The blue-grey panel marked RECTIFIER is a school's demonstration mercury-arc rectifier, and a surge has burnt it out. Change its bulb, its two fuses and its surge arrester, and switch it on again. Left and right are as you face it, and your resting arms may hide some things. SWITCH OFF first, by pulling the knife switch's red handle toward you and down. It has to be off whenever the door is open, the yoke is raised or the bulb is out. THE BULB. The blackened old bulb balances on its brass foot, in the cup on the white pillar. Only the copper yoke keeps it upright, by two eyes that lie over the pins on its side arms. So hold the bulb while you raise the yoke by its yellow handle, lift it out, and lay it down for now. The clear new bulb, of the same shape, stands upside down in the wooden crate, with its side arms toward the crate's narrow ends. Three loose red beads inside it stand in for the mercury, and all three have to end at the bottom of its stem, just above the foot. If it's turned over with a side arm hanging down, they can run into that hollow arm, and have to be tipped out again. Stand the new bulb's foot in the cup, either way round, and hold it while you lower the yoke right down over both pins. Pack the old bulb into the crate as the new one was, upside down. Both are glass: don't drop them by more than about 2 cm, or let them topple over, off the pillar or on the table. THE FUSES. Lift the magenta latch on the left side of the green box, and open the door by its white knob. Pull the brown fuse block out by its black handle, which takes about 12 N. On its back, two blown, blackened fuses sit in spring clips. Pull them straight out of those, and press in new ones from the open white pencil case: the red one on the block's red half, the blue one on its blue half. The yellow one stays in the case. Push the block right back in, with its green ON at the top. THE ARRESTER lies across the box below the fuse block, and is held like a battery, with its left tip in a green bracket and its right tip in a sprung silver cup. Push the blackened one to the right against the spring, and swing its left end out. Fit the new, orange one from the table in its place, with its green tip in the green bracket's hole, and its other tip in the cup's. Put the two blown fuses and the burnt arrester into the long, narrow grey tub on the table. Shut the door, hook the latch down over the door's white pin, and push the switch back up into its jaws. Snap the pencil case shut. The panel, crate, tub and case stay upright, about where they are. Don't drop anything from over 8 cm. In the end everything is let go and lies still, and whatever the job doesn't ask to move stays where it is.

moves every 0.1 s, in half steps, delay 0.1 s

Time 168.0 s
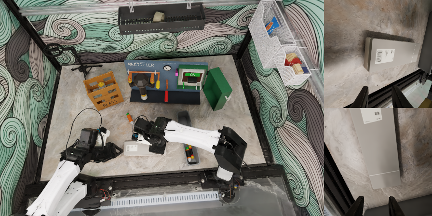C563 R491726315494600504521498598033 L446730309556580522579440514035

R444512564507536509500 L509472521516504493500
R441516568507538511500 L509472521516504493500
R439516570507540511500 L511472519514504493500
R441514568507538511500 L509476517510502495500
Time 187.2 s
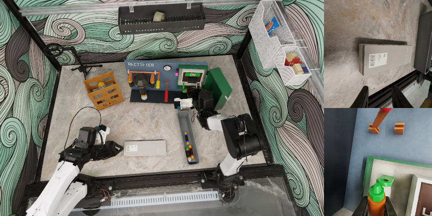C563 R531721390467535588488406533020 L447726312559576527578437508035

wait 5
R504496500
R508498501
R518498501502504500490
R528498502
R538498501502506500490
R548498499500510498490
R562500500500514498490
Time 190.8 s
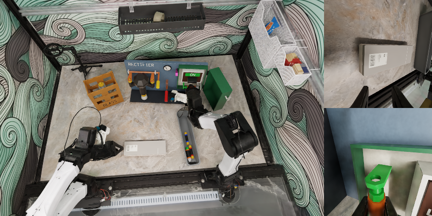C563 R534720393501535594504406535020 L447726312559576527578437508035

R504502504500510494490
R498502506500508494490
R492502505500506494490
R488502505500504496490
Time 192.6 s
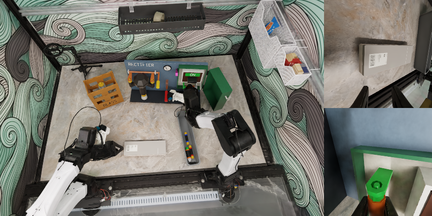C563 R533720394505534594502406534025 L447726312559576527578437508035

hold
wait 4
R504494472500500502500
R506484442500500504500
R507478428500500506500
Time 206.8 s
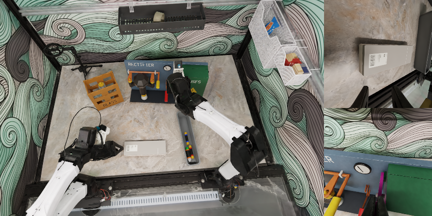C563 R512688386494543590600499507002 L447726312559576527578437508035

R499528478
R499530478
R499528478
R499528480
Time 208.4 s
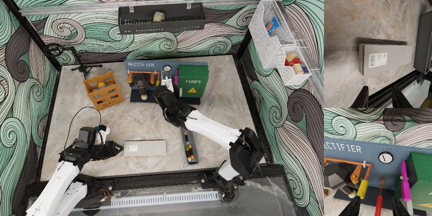C563 R499689375494538592600497508043 L447726312559576527578437508035

R441490490524522504500
R442490496528524508500
R450488501527524510500
R452502501526522508500
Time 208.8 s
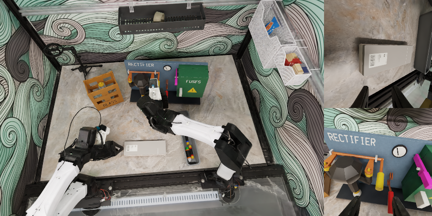C563 R488694371500533595600492503043 L447726312559576527578437508035

R456510505526522508500
R454514505526522508500
R452526505526520508500
R452528505525520510500
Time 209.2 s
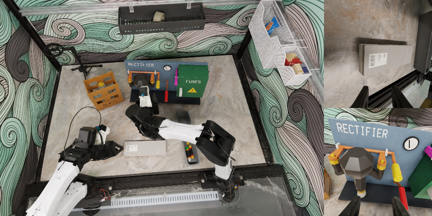C563 R480702370506525597599489496043 L447726312559576527578437508035

R453528507525520510500
R458530521523516512500
R468528530521512511500
R476522534519510513500
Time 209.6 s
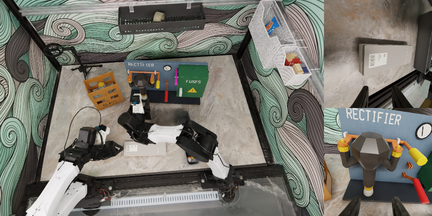C563 R473713370511518598599489491043 L447726312559576527578437508035

R485510539517504513500
R491498542515500515500
R497492544511500515500
R499498542509498513500
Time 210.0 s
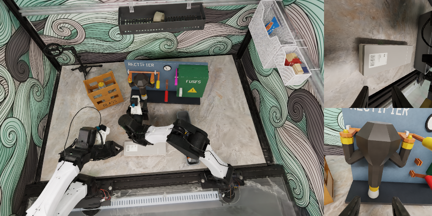C563 R470718372511514598599492490043 L447726312559576527578437508035

R498506534505496508500
R494508530506494506500
R494508526504494506500
R498512528504496504500
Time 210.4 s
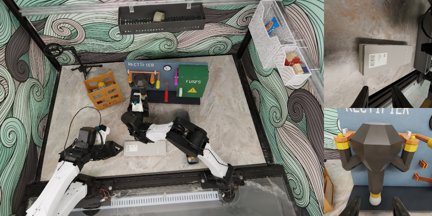C563 R470718377508512599600498492043 L447726312559576527578437508035

R500514528504496502500
R501514522
R501508518
R499504512
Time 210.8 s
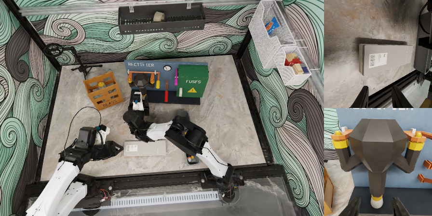C563 R470719379506511599600499494043 L447726312559576527578437508035

R501504512
R501506512
R501506510
R501504510
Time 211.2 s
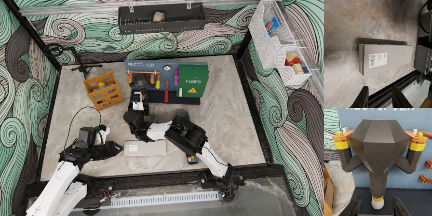C563 R469720379506511599600499494043 L447726312559576527578437508035

R501500508
R500494504
R498494502
R498496500
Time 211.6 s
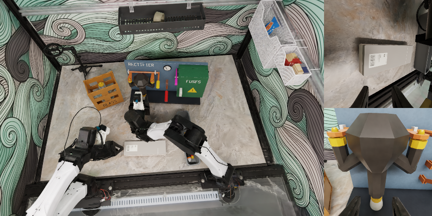C563 R470720380506510599600499494043 L447726312559576527578437508035

R498496500
R498496500
R498496500
R498496500
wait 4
R499500508 L510472505
R501502516 L521444509502502498500
R501504522 L529420514504502498500
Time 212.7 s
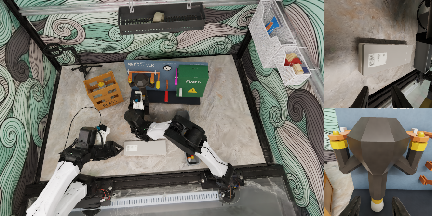C563 R470719381506510599600500494043 L448725312559576526578437507035

R505510518 L519438513
R505514518 L515444511500498500500
R503512518 L515444509498496502500
R501512522 L525426514502498502500
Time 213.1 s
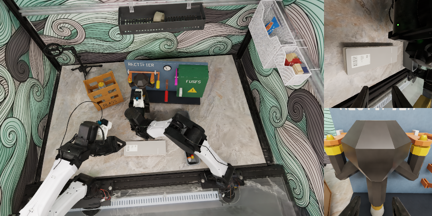C563 R470719384507509599600501493043 L453714314561574528576436503035

R502510524 L531418522506498502500
R503512522 L530422526508496503500
R505514520 L528430528506494504500
R503512518 L532434532507492509500
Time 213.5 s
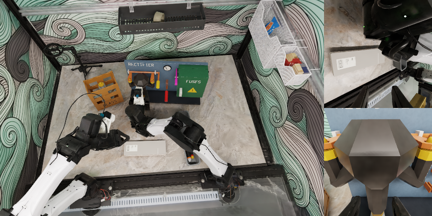C563 R470719387507509599600502493043 L459700317562572529576435499035

R503514518 L536436538511490511500
R501512516 L535438542513490511500
R503514516498500494500 L535444548517486513500
R503514516498500494500 L536444555519486513500
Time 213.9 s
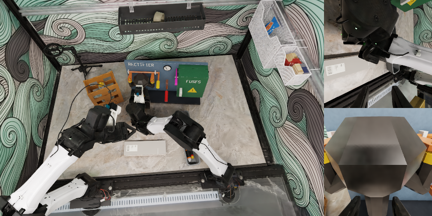C563 R470719390507509599600502493043 L466690321560573533578438495035

R503514516498500494500 L540446559521486515500
R503512512 L540446563523484516500
R502508506 L542446563523484518500
R502508502 L540446563523484518500
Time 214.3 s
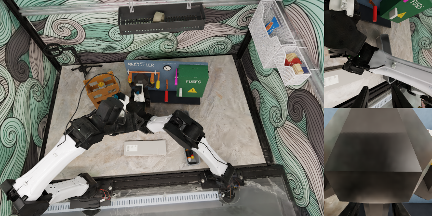C563 R470720392507509599600500493043 L475681329555573542582443492035

R502508502 L523464548517486513500
R502508502 L521468549519486515500
R502508502 L525466552521486517500
R502508502 L538454559523488518500
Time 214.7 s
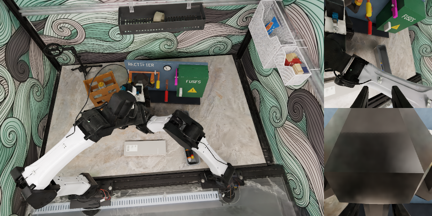C563 R470720392507509599600500493043 L482675336549572550585449490035

R502508502 L539464571525488522500
R502504502 L533476576524486526500
L520490561520488523500
R500500500500500500492 L512510565518488527500
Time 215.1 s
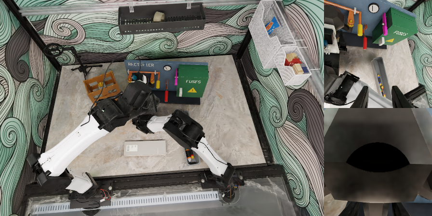C563 R471721392507510599600499493043 L490669346542569559589456489035

R500500500500500500492 L503524572518488531500
R500500500500500500484 L504518566516490527500
R500500500500500500484 L499536568514492529500
R500500500500500500484 L493544568512492529500
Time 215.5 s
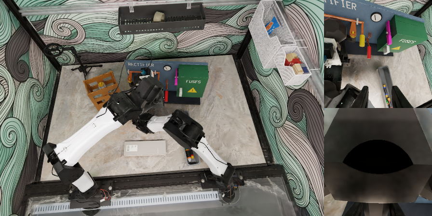C563 R470721392507510599600499493034 L493673354531571564594467490035

R500500500500500500492 L491544574514490527500
R500500500500500500492 L491550582514490527500
R500500500500500500492 L492552584514490527500
L493550580514492525500
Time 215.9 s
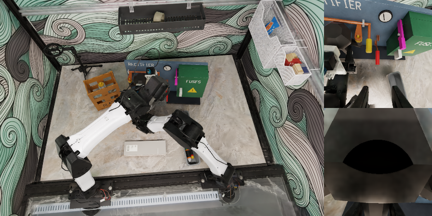C563 R470721392507510599600499493034 L493683362520573565598480492035

L494534564515492519500
L492524558515494517500
L493518552513494515500
L491524551511494515500
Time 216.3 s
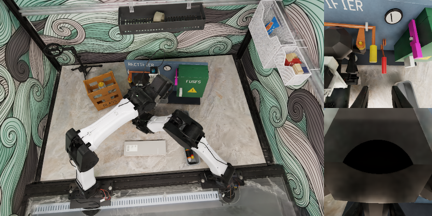C563 R470721392507510599600499493034 L493689369513572568599488494035

L491526547509494515500
L493520542509494515500
L493512538509494513500
L494508536509494511500
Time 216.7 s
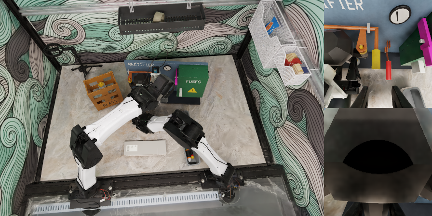C563 R470721392507510599600499493034 L492694373508572568600494495035

L492508536509494509500
L490508535509494509500
L492510536509494511500
L492508530507496509500
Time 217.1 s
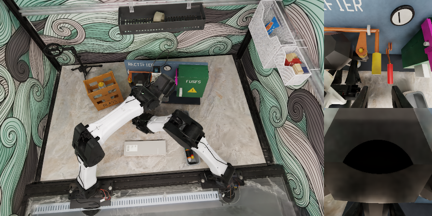C563 R470721392507510599600499493034 L492696375506572569600496495035

L494504526507496509500
L493498522508496507500
L493498522508496505500
L493498522506496504500
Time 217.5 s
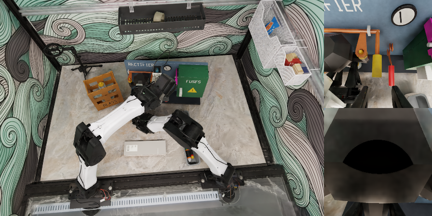C563 R470721392507510599600499493034 L492697376505571570600498495035

L493500520506496504500
L493500518506496504500
L495502510
L498500506
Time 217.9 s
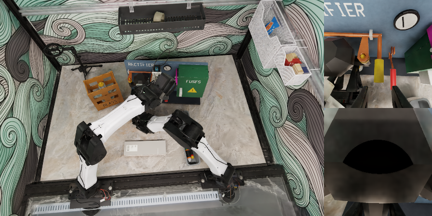C563 R470721392507510599600499493034 L492697378503570571600499497035

hold
hold
hold
hold
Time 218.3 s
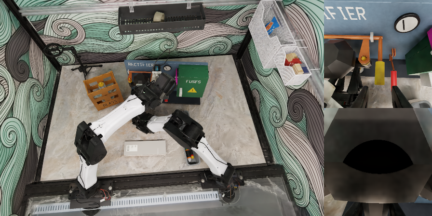C563 R470721392507510599600499493034 L492696379502569572600500497035

L499512508
L501520518
L500526524
L502528524
L507522520
L509516519
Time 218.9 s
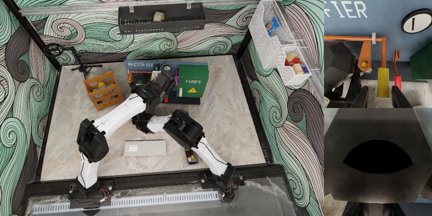C563 R470721392507510599600499493034 L491701383500569572600501499035

L509510511
L510504507
L510498501498504496500
L510498499498504496500
